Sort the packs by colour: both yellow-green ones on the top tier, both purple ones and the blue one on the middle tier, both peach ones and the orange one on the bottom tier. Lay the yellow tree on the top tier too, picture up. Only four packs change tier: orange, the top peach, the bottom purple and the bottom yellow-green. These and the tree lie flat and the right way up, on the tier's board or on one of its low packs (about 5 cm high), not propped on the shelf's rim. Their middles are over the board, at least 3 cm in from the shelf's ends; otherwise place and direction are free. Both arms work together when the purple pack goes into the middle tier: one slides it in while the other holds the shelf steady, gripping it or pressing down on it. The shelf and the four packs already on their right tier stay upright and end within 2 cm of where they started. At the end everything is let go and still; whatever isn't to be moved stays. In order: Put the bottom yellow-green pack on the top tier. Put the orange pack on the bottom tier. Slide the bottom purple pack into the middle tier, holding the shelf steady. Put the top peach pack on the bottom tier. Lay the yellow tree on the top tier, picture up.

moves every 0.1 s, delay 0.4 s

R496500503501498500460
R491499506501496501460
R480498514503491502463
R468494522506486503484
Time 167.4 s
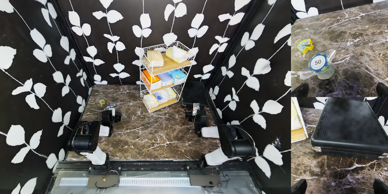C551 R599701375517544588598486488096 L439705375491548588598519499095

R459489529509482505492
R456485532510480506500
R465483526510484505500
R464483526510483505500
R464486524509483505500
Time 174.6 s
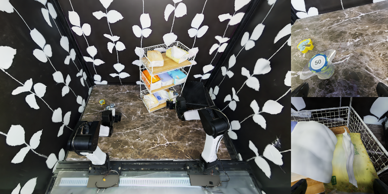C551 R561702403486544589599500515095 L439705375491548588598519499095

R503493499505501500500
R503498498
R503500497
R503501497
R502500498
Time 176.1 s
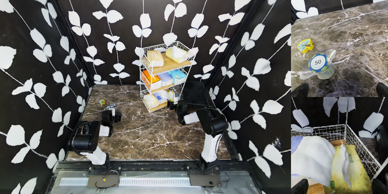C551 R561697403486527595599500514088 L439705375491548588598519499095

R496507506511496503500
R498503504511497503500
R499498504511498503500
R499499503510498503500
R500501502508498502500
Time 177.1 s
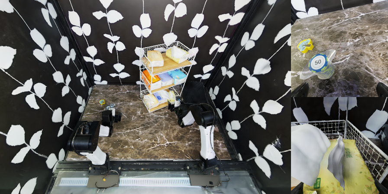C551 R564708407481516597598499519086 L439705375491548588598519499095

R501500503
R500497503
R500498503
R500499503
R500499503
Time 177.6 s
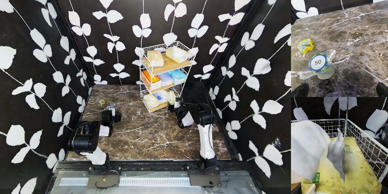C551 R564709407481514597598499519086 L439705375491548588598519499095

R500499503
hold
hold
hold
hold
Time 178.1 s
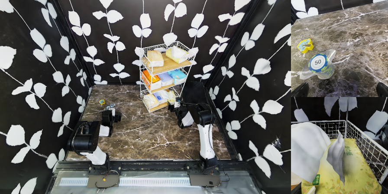C551 R564709407481513597598500520086 L439705375491548588598519499095

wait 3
R501500500500500500460
R501500500500500500460
R500500500500500500460
R500500500500500500460
R500500500500500500460
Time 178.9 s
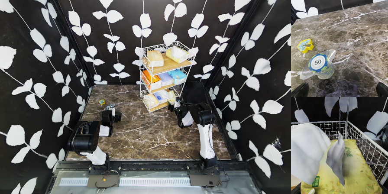C551 R564709408480513597598500520079 L439705375491548588598519499095

R500500500500500500460
R501493499
R501486499
R501473497
R502459496
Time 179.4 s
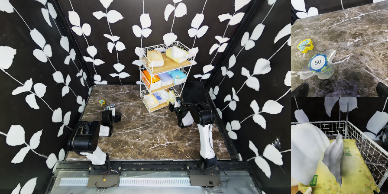C551 R564709408480513597598500520070 L439705375491548588598519499095

R504451487
R506448480
R509460468
R511472461
R511479462
R511480462
R511478462503499500490
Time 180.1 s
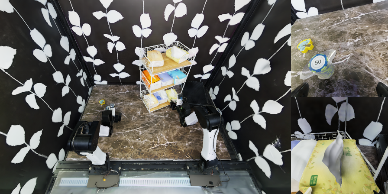C551 R565697404480513597598500520070 L439705375491548588598519499095

R511477458504499500490
R508478469505499501490
R507474470505499500490
R508470469505499500490
R507471472504499500490
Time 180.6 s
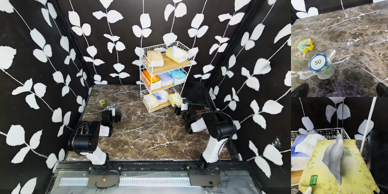C551 R571693388481517597598500519070 L439705375491548588598519499095

R506461478504499500490
R504457484
R503445485
R502436489498498499490
R502434493496497499490
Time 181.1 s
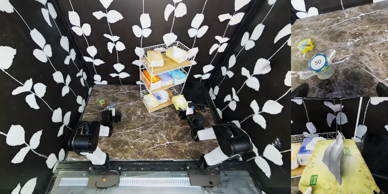C551 R575684376481513597598501519070 L439705375491548588598519499095

R502440494494497498490
R500447494491497498490
R497448495491497497490
R496443498493497498490
R497438499495498498490
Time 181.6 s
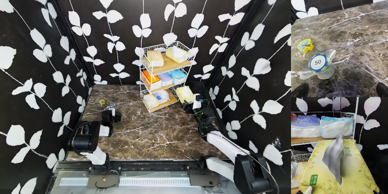C551 R577655373480505598598501520070 L439705375491548588598519499095

R496437503496498498490
R494439506495498498490
R493441508495498498490
R492440508496498499490
R492442507496498499490
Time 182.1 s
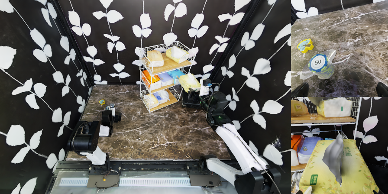C551 R576628375478508597597500522070 L439705375491548588598519499095

R490445506496497499490
R492460502496498499490
R493475498496498499490
R495493494496498499490
R496499493497499499490
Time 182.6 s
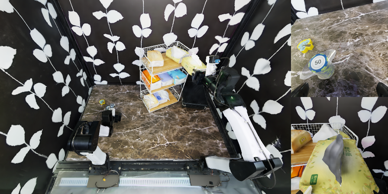C551 R575600383477509597597500523070 L439705375491548588598519499095

R496499492
R497495492
R497492493
R498491493
R498491493
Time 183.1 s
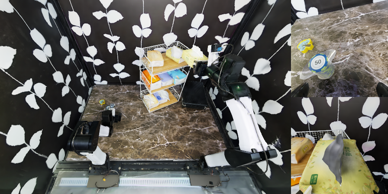C551 R573592385476513596597501524070 L439705375491548588598519499095

R499491494
R500492494
R501492494
R501493495
R501495496
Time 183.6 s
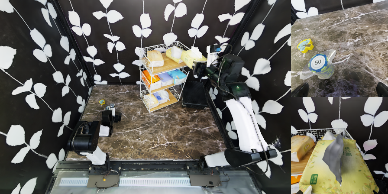C551 R572593384475515596597501525070 L439705375491548588598519499095

R501497499
hold
hold
R500501502
R500501502
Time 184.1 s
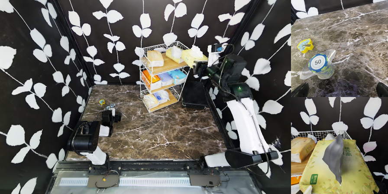C551 R572591383475512596597500525070 L439705375491548588598519499095

R500501502
hold
R500501502
hold
R500501502
R500502502
R500502502
R500502502
R497503509
R495503516
R490503528500499500490
R486502536
R487500533
R486500534501499501490
R487498534
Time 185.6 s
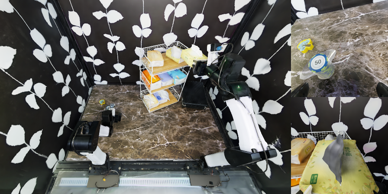C551 R572591385475513596597500525070 L439705375491548588598519499095

R488496532
R487500534501499501490
R486504536
R488504528
R490512522
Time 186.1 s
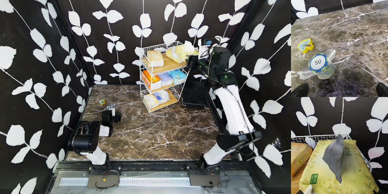C551 R566592400474513596596500526070 L439705375491548588598519499095

R493518515497499500490
R495518512
R495518512
R496517510
R496513507
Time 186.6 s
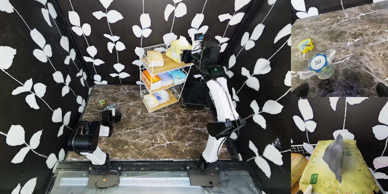C551 R561592413473510596596500527070 L439705375491548588598519499095

R497507504499499501527
R497504503499499501527
R497505502499500501523
R497508502
R498510502
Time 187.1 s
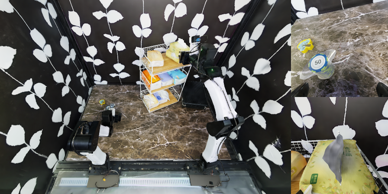C551 R561596415473511596596500527071 L439705375491548588598519499095

R499511503497500500500
R502506497497500500500
R504498490
R507496476
R511495461
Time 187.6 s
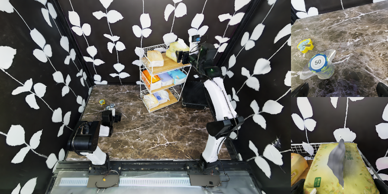C551 R560595416472509596596500528095 L439705375491548588598519499095

R512491460
R512480456503500503460
R511480456504500504460
R505494462500500508460
R499500468498500512460
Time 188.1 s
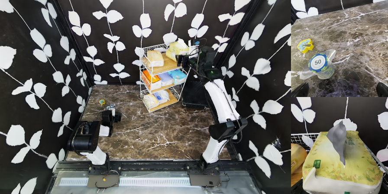C551 R561600411472516595596500528095 L439705375491548588598519499095

R492505474496500518461
R485511476494500523480
R484513476492501526500
R485510475492502527500
R485507476493502528500
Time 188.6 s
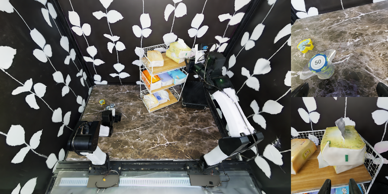C551 R563599397471515595596508528019 L439705375491548588598519499095

R485507477493503528500
R484508481492503528500
R484509484491503528500
R483510488491504528500
R482510489491504528500
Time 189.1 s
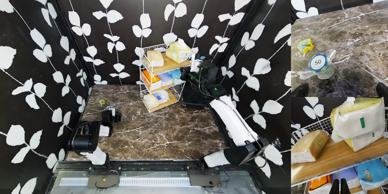C551 R554609389466519592589538525005 L439705375491548588598519499095

R480510491491504528500
R480509494490505527500
R480509496490505527500
R478511499489505527500
R477518503488505526500
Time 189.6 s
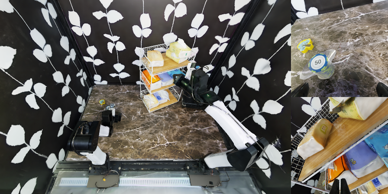C551 R544618384461522590573567515005 L439705375491548588598519499095

R475523506486505525500
R485516505490505518500
R487512508491505518500
R490508510492506517500
R489508510492505516500
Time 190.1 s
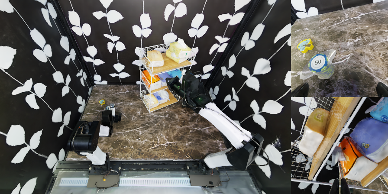C551 R534624382458522588549587501005 L439705375491548588598519499095

R489507510492505514500
R492500510494504512500
R494493509496504511500
R496492508497504510500
R496494507497503509500
